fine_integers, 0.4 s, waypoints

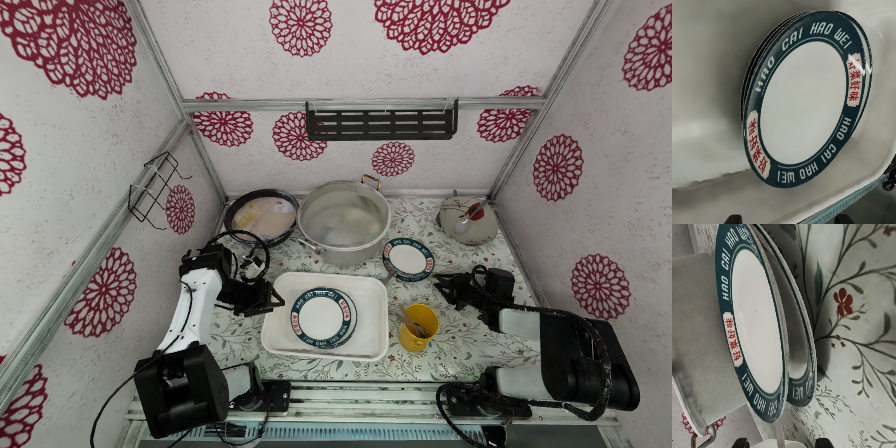R 310 -235 67, 67 58 -46, -47 -15 -87, 28. L 188 249 152, 9 -61 -78, 10 -78 62, 40. Camera -122 61 857, 64 3 -76, 2 -100 -2
31031,-23548,6688,-17954,10488,-4077,2778,18836,24906,15204,24677,1636,728,3956

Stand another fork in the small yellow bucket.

31733,-23855,7085,-17876,10512,-4593,2726,18834,25049,15197,24756,1565,737,3959
